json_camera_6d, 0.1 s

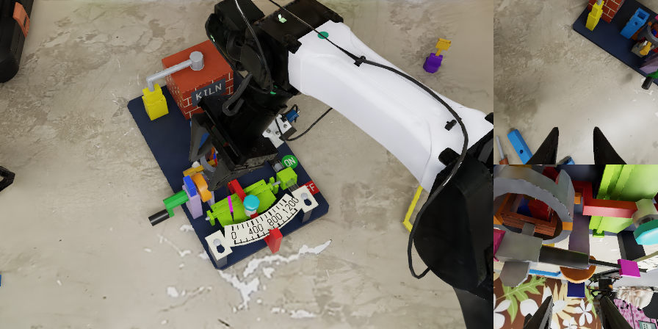R -54 6 657, -52 63 58, 55 77 -34, 49. L -310 10 602, 31 -6 95, 89 37 -27, 34. Camera 709, 2 -46 -89
{"right": {"position": [-0.054, 0.006, 0.657], "rotation": [0.655, -0.137, 0.743, 0.546, 0.766, -0.340], "gripper": 0.049}, "left": {"position": [-0.310, 0.010, 0.602], "rotation": [0.336, -0.927, -0.167, 0.890, 0.371, -0.266], "gripper": 0.034}}

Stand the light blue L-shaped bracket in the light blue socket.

{"right": {"position": [-0.037, -0.011, 0.647], "rotation": [0.533, -0.367, 0.763, 0.662, 0.742, -0.106], "gripper": 0.050}, "left": {"position": [-0.346, 0.020, 0.623], "rotation": [0.199, -0.979, 0.045, 0.959, 0.185, -0.213], "gripper": 0.034}}
